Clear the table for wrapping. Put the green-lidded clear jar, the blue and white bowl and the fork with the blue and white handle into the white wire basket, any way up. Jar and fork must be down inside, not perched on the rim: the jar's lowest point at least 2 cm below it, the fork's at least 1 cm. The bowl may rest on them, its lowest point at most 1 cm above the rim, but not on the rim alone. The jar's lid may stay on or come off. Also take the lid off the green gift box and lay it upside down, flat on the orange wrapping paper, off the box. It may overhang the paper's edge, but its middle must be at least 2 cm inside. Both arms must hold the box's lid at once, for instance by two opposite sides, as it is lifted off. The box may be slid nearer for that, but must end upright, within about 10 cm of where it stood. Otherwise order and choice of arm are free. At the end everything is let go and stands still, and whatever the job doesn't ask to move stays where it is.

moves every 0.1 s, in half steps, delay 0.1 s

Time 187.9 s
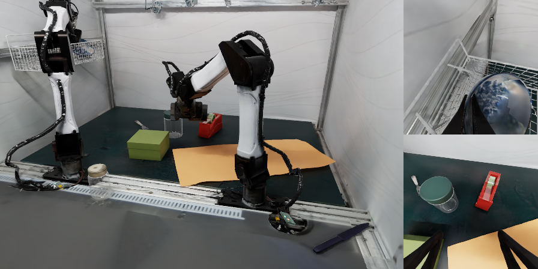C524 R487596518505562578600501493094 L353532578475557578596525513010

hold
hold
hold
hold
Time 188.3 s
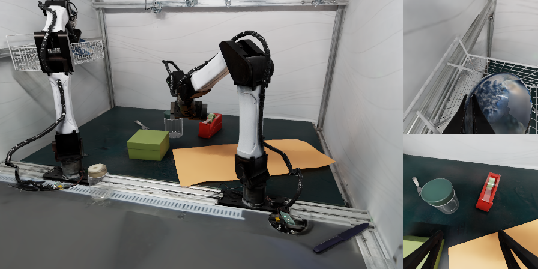C524 R487595518505562578600501493094 L353532578476558578596525512010

L500500500500500500518
L499500498500500500518
L500500500500500500514
hold
L507484480502500499500
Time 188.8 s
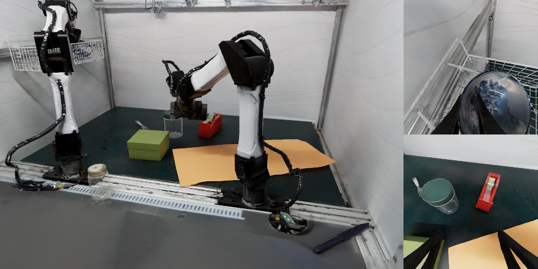C524 R487595518505562578600501493094 L353532578476557578596525512026

L514466459504498501500
L518434435509496502500
L521406414516492504500
L549392409520490505500
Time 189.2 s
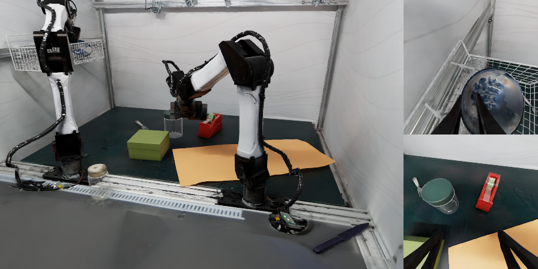C524 R487595518505562578600501493094 L354528574475556579596525512026

L572390413524486504500
L609414434523488500500
L627438455521488494500
L625498472510484489500
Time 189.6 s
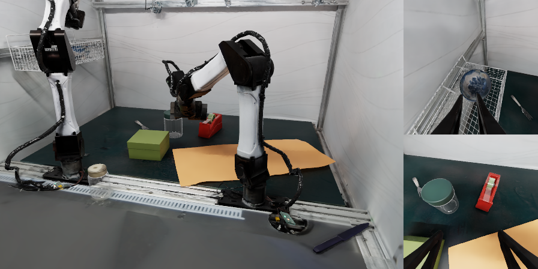C524 R487595518505562578600501493094 L369510564474543586595526516026

L616548484500478485500
L603598498490474484500
L595614508489470482500
L582622514491466482511
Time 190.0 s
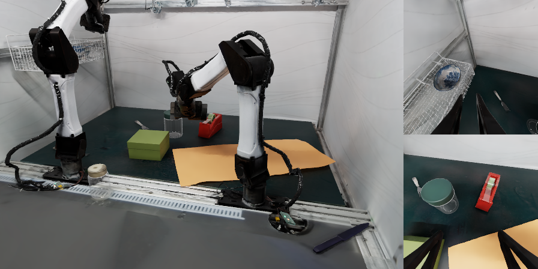C524 R487595518505562578600501493094 L393519562476548584596522515026

L574626516493466479511
L566636524493464479509
L564650531490464478500
L560662534488466478500
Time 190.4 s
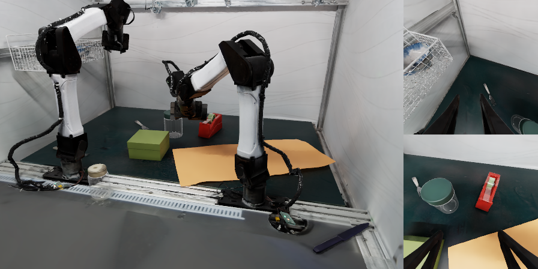C524 R487596518505562578600501493094 L408540564473558577596515523039

L556666531488466478500
L546666527490466478500
L542666526490466476500
L535672524490466476500
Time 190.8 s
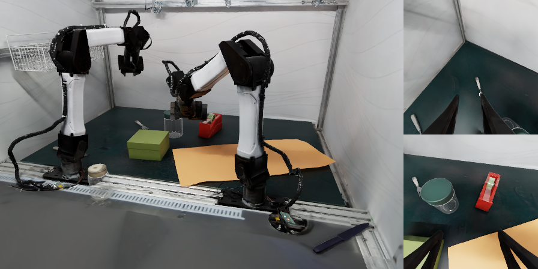C524 R487596518505562578600501493094 L418566569471568568594507534039

L533676524488466476500
L530678519484468479500
L528678513483472482500
L519652503484476488500
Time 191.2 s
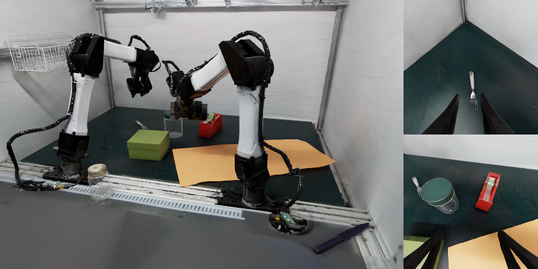C524 R487596518505562578600501493094 L423592574469575558588500547039

L512628497485480491500
L504578491491486496500
L498546486494492500500
L495524483495494503500
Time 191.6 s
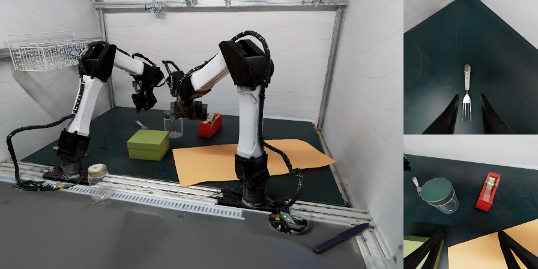C524 R487596518505562578600501493094 L426608576470580552584497554039

L493522479493496506500
L492524477491496506500
L492524477491496506500
L490524478491496506500
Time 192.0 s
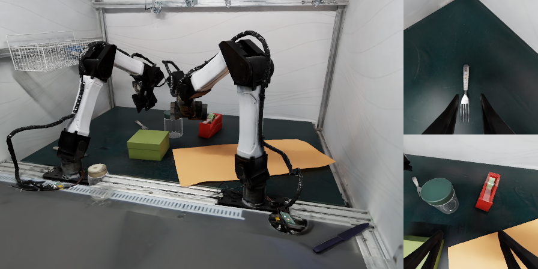C524 R487596518505562578600501493094 L426608577470580552584495555039

L491520480492498508500
L492514486494500508500
L494508493495500505500
L495504497
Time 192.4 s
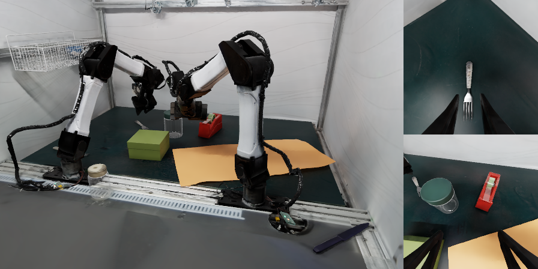C524 R487596518505562578600501493094 L426610574469581549583498556039

L496502499
L496496501
L499494504
L501494504
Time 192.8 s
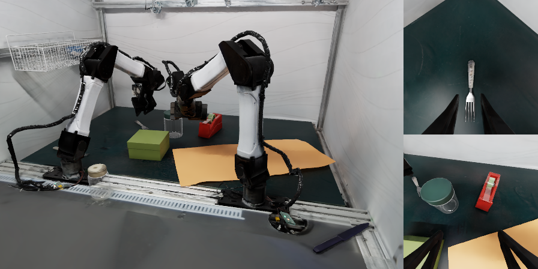C524 R487596518505562578600501493094 L425611573467581548583501556039

L501494504
L501494504
L501494504
L501494504
L501494504
L496514516504504499500
L489534528504508499500
L486558535502508499495
L479584532498506501495
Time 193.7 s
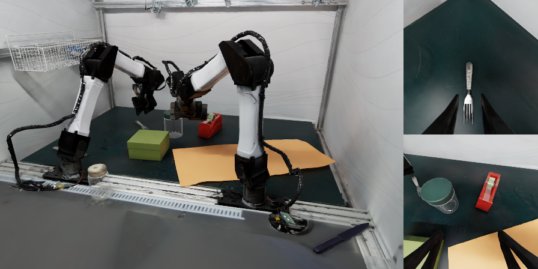C524 R487596518505562578600501493094 L425612576468580550584499555039

L480592528498506501493
L486586526499506498500
L495554520501506496500
L502528516502504493500
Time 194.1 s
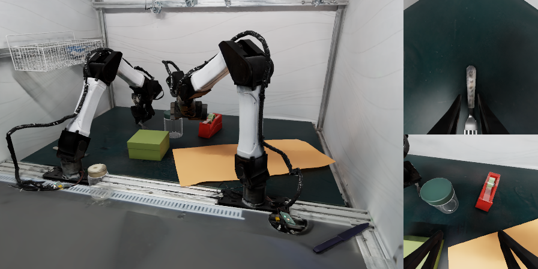C524 R487596518505562578600501493094 L421625579466580549584502554032

L504512507502504493500
L503512503500504494500
L502512499499504496500
L501514498
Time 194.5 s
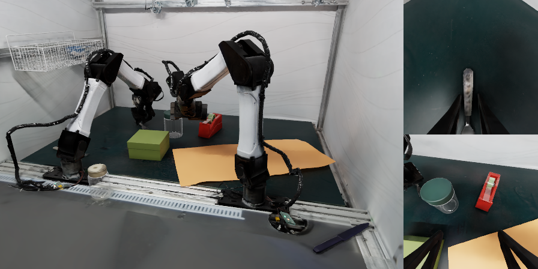C524 R487596518505562578600501493094 L422626581467580551584500554032

L499510498497502497469
L499508496497502497469
L501508496497502497487
L500510494498502499487
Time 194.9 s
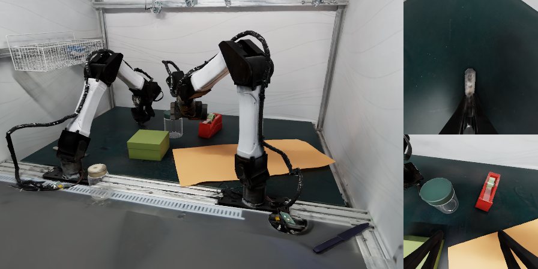C524 R487596518505562578600501493094 L422626581468580551585500553014

L500482494498500499487
L500454494
L498422494
L501390496
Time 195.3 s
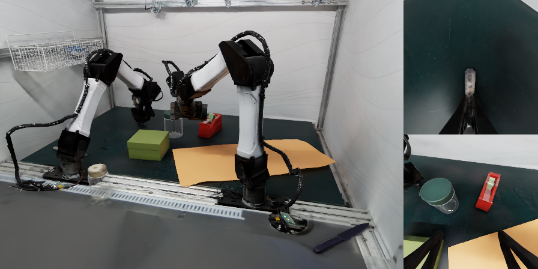C524 R487596518505562578600501493094 L422626581469581551585500552014

L500392500
L500402508508498500490
L498426507510498499490
L498442507508498500490
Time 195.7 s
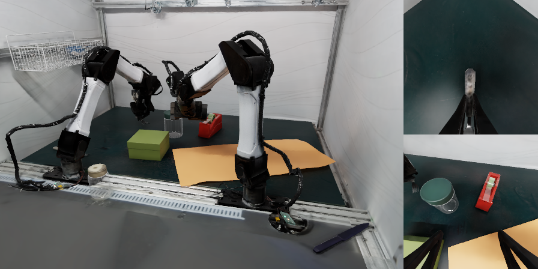C524 R487596518505562578600501493094 L422619579470583547586502552014

L496444509511498501490
L497444511511498501490
L499446513513498501490
L499456513511498501490
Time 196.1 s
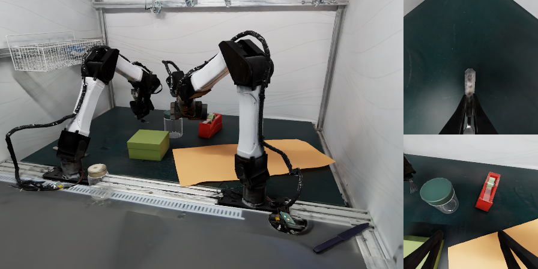C524 R487596518505562578600501493094 L422617579470583547586501552014

L496474509507498502490
L497494503
L498506499
L498508499
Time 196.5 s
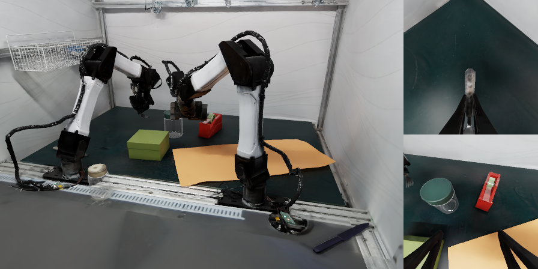C524 R487596518505562578600501493094 L422612581470581551585499552014

L499508498
L500508500
L502508499
L502508499
L502508499
L502508499
L502508499
L491482488496502501490
L481456474493502504490
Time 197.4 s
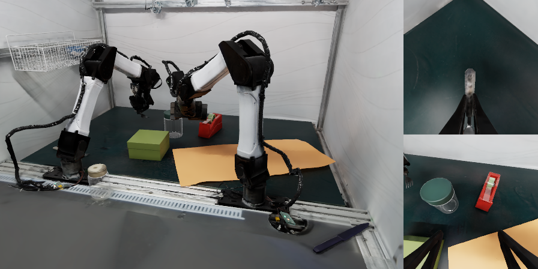C524 R487596518505562578600501493094 L422611581469581551585500552014

L470406471495502503490
L462352473502502499490
L459310484512506497490
L457298486515508496490
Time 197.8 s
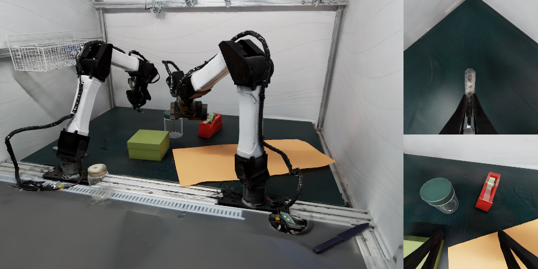C524 R487596518505562578600501493094 L418601578468581549585503552014

L458310482515514500490
L461328477513520503490
L459340469515530509490
L458340465518536512490
